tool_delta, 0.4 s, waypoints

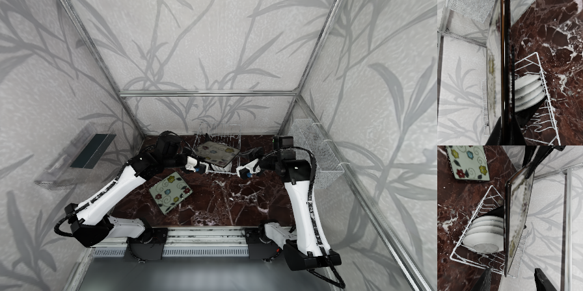R 98 524 358, -73 51 46, -24 -82 53, 42. L -79 552 378, 73 55 40, -21 74 -64, 7. Camera 905, -1 77 64, 100 1 0

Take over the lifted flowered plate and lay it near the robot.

R501499556503503504499 L504491498503501501493
